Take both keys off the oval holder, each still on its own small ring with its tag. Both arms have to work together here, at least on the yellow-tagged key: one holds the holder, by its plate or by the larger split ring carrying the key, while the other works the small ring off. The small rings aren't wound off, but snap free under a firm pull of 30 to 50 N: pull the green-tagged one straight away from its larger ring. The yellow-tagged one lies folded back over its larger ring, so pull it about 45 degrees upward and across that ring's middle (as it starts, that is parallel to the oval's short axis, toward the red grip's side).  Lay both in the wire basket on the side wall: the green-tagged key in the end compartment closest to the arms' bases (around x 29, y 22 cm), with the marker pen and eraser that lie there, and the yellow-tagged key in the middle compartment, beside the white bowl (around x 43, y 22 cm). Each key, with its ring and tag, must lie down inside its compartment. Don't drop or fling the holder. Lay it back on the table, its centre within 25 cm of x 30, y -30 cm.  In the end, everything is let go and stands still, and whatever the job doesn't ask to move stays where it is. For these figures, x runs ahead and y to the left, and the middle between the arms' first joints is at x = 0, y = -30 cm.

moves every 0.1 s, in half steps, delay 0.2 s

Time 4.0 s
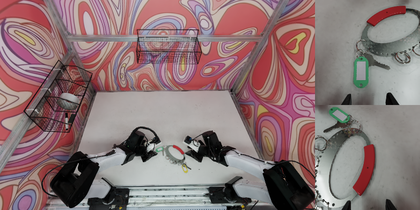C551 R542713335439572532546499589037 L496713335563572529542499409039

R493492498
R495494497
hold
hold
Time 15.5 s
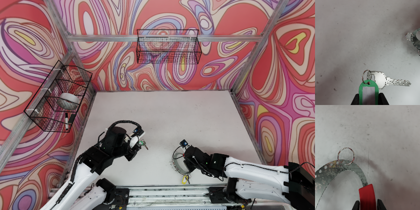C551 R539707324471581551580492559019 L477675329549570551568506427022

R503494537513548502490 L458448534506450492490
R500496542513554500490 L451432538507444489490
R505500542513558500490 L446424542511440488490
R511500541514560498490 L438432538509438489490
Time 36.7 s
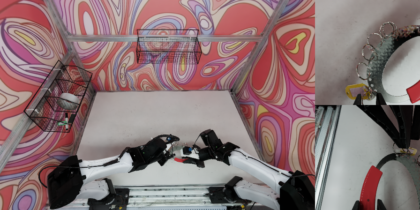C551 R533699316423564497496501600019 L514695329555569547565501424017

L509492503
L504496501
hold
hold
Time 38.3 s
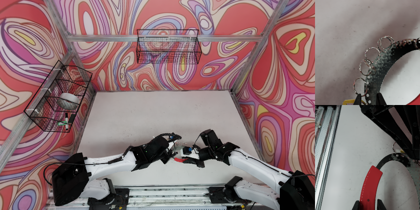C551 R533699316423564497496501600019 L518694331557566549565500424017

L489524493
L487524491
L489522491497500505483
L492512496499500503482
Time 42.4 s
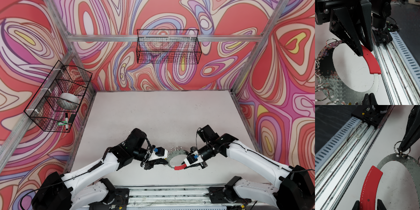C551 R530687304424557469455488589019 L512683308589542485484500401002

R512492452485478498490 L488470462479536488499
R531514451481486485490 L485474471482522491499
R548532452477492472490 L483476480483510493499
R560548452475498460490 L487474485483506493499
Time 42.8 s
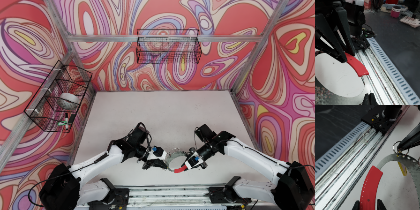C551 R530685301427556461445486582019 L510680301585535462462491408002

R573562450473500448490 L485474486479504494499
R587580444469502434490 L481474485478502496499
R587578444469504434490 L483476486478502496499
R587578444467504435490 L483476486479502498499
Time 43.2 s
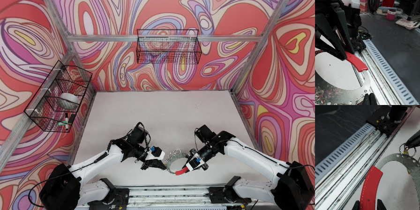C551 R531685299428555458443486581019 L509679300585533459460490409002

R587578442467502435490 L485478486479502498499
R587578442467502435490 L485478486480502498499
R574564448471502446490 L488480487482504497499
R559552454474500456490 L492480488487504498499
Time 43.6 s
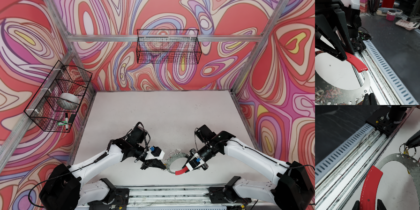C551 R530685299427555458443486581019 L509679301586532459460490409001

R548542460476500463490 L495482489487504498499
R539534463476500470490 L497484490489504499499
R532528467480500475490 L500484492491504499499
R532530467480500475490 L500484492491504499499
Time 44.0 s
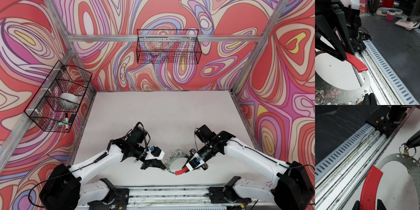C551 R530685299427555458443486581019 L509679301586532459460491409001

R527524471481500479490 L500486492491504499499
R523520472482500483490 L501486491491506499499
R518516476483498484490 L501486491494506500499
R514514477484498488490 L504486492494506500499
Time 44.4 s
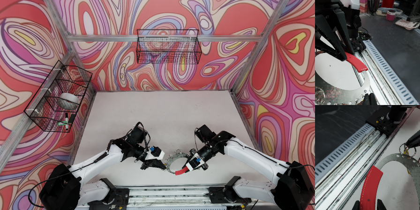C551 R530685299427555458443486581018 L509679300586532459460491409001

R511510480484498490490 L505488494494504500499
R507506481486498494490 L505488496496504499499
R507506481486498494490 L506488498
R507506481486498494490 L506488498
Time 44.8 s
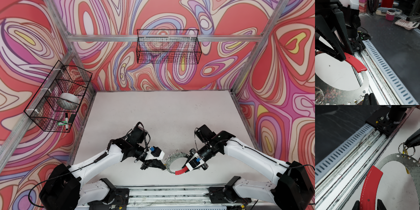C551 R530685300427555458443485581018 L509679300585532459460490409001

R507506481486500494490 L506488498
R507506481486498494490 L506488498
R507506483486498494490 L506488498
R506506486488500495490 L504488501
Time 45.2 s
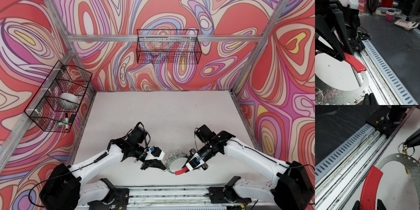C551 R530685299428555458443486581018 L509679300585532458459490409001

R505506490492500496490 L504488501
R505506494 L503490501
R505508496 L502492499
R506510498 L502492499
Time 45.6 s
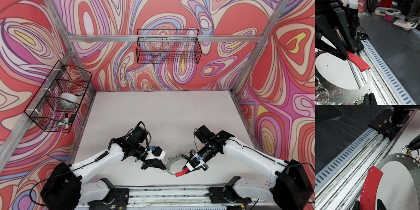C551 R530684298428552454442490581018 L510678300584533458459488409001

R506510498 L502492499
R506510498 L502492499
R506508498 L502494499
R506508498 L502494499
R506508498 L502494499
R504508499 L502494499
R504508499 L502494499
R504508501 L501494502
R504508501 L501494502
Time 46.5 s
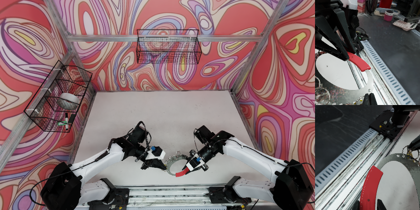C551 R530684297428551454442491581018 L510678300584532457459488410001

R504508501 L501494502
R504508501 L501496502
R504508501 L501496502
R504508501 L501496502
R504506501 L501496502
R502504499
R502504499
R502504499
hold
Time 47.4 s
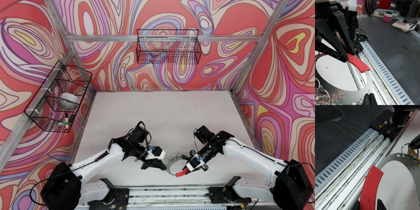C551 R531685297428552454442491581018 L510678300584531457458488410001

hold
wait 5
R502520518500502494490 L502522520506500506499
R499536538500504492490 L502546539511498515499
R498540542500504492490 L501552544512498517499
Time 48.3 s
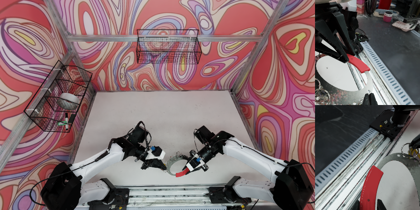C551 R531685297428552454442491581018 L510678300584531456458489410001

R495544550502504493490 L500560552519496519499
R494546556506504492490 L498562553521496521499
R494538554509502495490 L496554549520496519499
R491542559509502495490 L496562554521496521499
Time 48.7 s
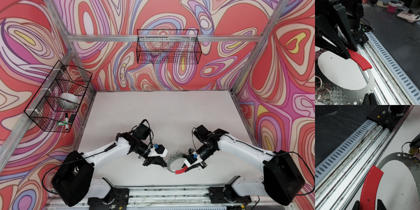C551 R531691302429554454445498583019 L511685306582539457459488410001

R490544564511502495490 L495566558524498522499
R491538559511502496490 L496560554521498521499
R490540562511502496490 L494564556522496523499
R487540565510502499490 L493566559522496525499
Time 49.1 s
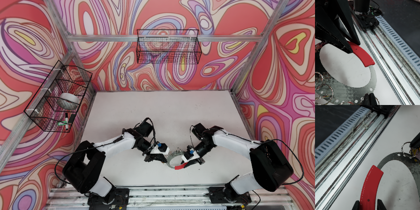C551 R532699309431558456447502585019 L511694313578549461460491409001

R487536560510500499490 L494562554520496523499
R485538561511500501490 L494564554519496521499
R485540561511500503490 L493564552519496519499
R484542557510500505490 L492564549515496514499
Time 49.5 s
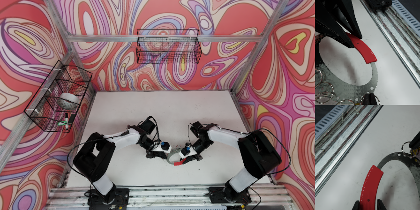C551 R532706316434562457449505586019 L512702321573559465461494408001

R485540553511498507490 L491562545514498510499
R484538549511498509490 L491556538511498507499
R483536547512498511490 L490554536511498507499
R485524538510498512490 L489542526509498508499
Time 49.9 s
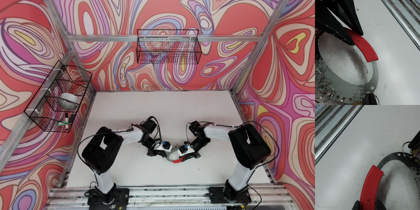C551 R532713322435564458450507586019 L512711326571563468462495408001

R486512529509498510490 L488530514505498509499
R484502524507498508490 L485526507503496510514
R484500522507498508490 L485524505501496510509
R483498520507498510490 L484522503501496510506
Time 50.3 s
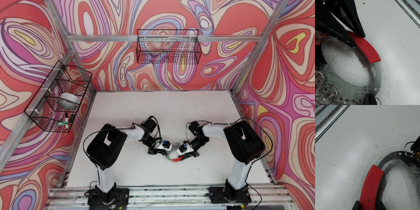C551 R532717324435564459450505586018 L513714330571563469461499408003

R473482521506500519490 L476530491494496514500
R475482520505500517490 L473534481493496517500
R477482520505500517490 L475534480493498517500
R479482515505500515490 L477530480492498515500
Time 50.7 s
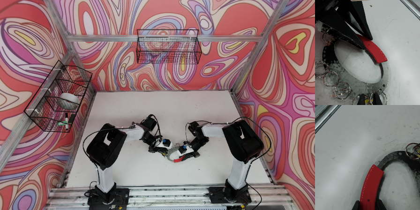C551 R533720325438567459449507586018 L514712333573562472462504408010

R481482508503500516490 L485520486493498513509
R486484502502500512490 L491514490496498508509
R490486501501500510490 L494508495497500505506
R494490500 L497504497
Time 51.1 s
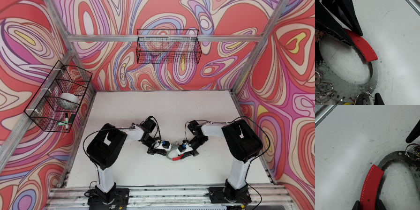C551 R532719327436566460449503586018 L511716331570566472462500407016

R496492499
R496492499
R496492499 L494482502
R497494499 L487466504
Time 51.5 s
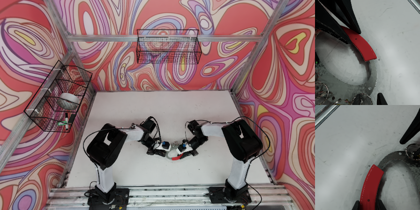C551 R531719327435564460449502586018 L511716331569566471463499407019

R498494501 L477454507
R500494500 L470446511
R520492496 L467448514
R534492494 L471452515505500494500
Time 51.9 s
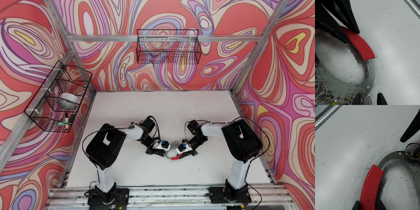C551 R530718327434563460449501586018 L510715330568567470462497407019

R543494489 L479456513506502494500
R538500486495500491490 L491460511508504493500
R536504481493500490490 L495460512510504493506
R534506481493498490490 L496460514510504493506
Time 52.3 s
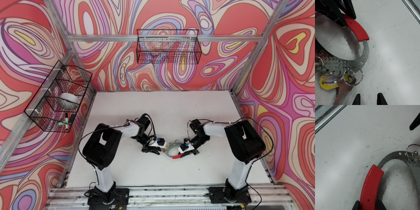C551 R532716328431562462449496586018 L504712332568567470465494407019

R535506483495500489490 L494460514510502493500
R535506483495500489490 L495460516510502491500
R534504481495498489490 L496462514510502491500
R536506481495498489490 L496462514510502491500
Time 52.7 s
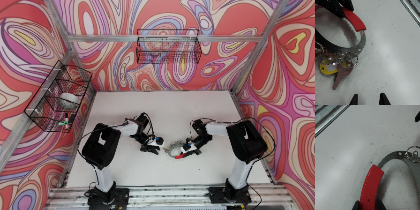C551 R535715327431561461449497586018 L502711332567567469464494407025

R534508481495498489490 L498462513510502491500
R528510481494498487490 L502464512510502491500
R523510480492498488490 L505464511510502491500
R519512481492500488490 L507466510508502491500
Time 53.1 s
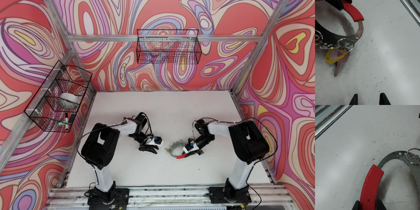C551 R537714327430561462449495586018 L500710333567567469463494407025

R520512483492500488490 L509466510508502491500
R520512483494500487490 L510466512510500491500
R518512484494500487490 L507470508508500493500
R517512486494500487490 L506478505505500494500
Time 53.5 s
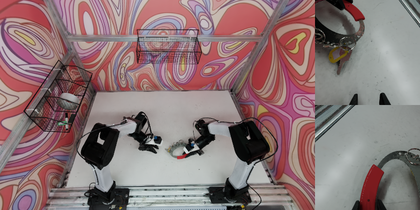C551 R538714327430560461449496586018 L500709334568567469463495407025

R514510491496500489490 L505490503
R509508495497500490490 L504498501
R506506498498500494490
hold
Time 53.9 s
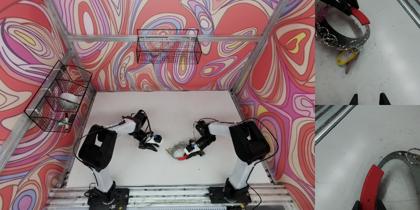C551 R539714325433562460448499586018 L500706335569567472463499407025

hold
hold
hold
hold
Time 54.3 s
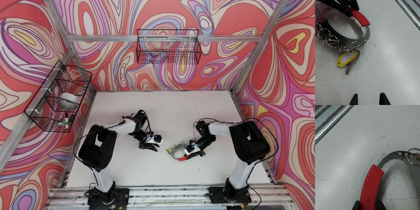C551 R540715325434563460448500585018 L500705335570566472463499407025

hold
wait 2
L512514505501510502500
L524526511501522504500
L533534517502532506496
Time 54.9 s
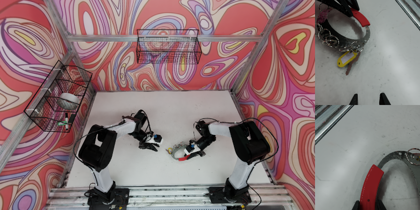C551 R540715325434563460448501586018 L501706335569566471463499407025

L535538510504538507500
L518528498504528507500
L510526493503526510500
L506526494503526510500
